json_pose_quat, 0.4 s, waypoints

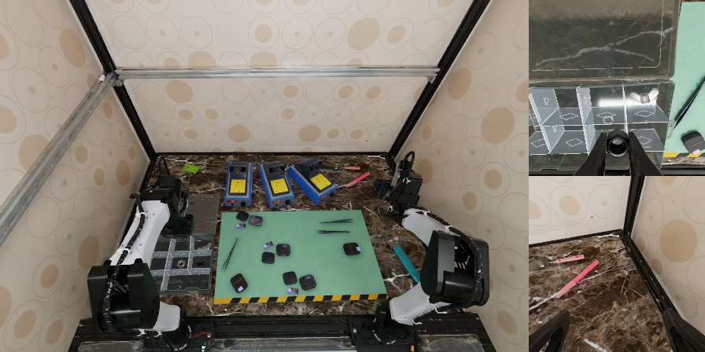R 444 -430 151, 80 -32 -50, -34 -94 6, 91. L 270 316 127, 11 1 -99, -2 -100 -1, 20. Camera -118 64 898, 63 -2 -77, -2 -100 1
{"right": {"position": [0.444, -0.430, 0.151], "rotation": [0.112, 0.855, -0.135, 0.487], "gripper": 0.091}, "left": {"position": [0.270, 0.316, 0.127], "rotation": [0.006, -0.999, 0.009, -0.053], "gripper": 0.020}}

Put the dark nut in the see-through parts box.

{"right": {"rotation": [0.112, 0.856, -0.135, 0.487]}, "left": {"position": [0.283, 0.344, 0.093], "rotation": [0.004, -1.000, -0.012, -0.021], "gripper": 0.000}}
